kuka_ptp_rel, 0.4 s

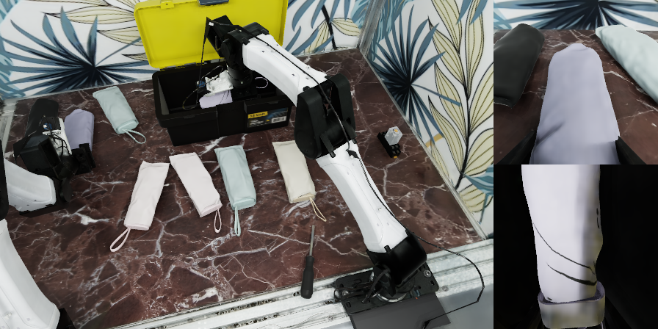R joints 21 151 147 -66 16 -68, 555 -133 76, 40 -14 -91, 91 -3 40, 51. L joints 5 121 49 44 4 2, 499 331 22, 87 -1 -48, 0 -100 2, 66. Camera -104 8 722, 54 -12 -83, -23 -97 0

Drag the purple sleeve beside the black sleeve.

R: PTP_REL {A1 0.11, A2 -0.23, A3 -0.41, A4 0.24, A5 0.17, A6 -0.05}
R: GRIP(63.6)
L: PTP_REL {A1 0.00, A2 0.01, A3 0.02, A4 -0.42, A5 -0.03, A6 0.03}
L: GRIP(94.2)
